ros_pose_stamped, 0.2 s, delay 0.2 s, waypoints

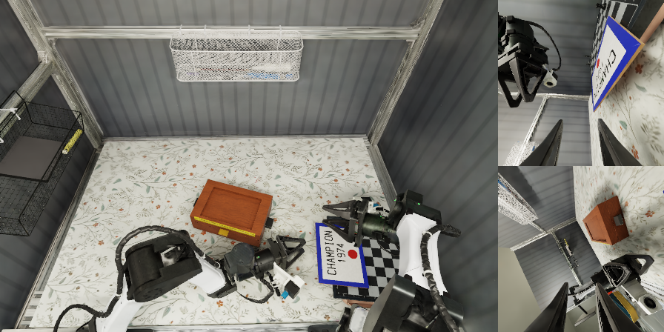R 246 -255 232, 46 84 -29, -48 -4 -88, 40. L 213 -195 112, 34 -94 0, -8 -3 -100, 50. Camera -122 -49 882, 63 -1 -77, -2 -100 0
right_pose: {position: {x: 0.2455, y: -0.2548, z: 0.2320}, orientation: {x: -0.719, y: 0.354, z: -0.023, w: 0.597}}
right_gripper: {position: 0.0398}
left_pose: {position: {x: 0.2127, y: -0.1948, z: 0.1122}, orientation: {x: -0.152, y: 0.690, z: -0.701, w: 0.091}}
left_gripper: {position: 0.0496}

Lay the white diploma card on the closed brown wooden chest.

right_pose: {position: {x: 0.2446, y: -0.2548, z: 0.2320}, orientation: {x: -0.720, y: 0.352, z: -0.025, w: 0.598}}
right_gripper: {position: 0.0400}
left_pose: {position: {x: 0.2085, y: -0.2104, z: 0.1030}, orientation: {x: -0.082, y: 0.713, z: -0.691, w: 0.089}}
left_gripper: {position: 0.0504}
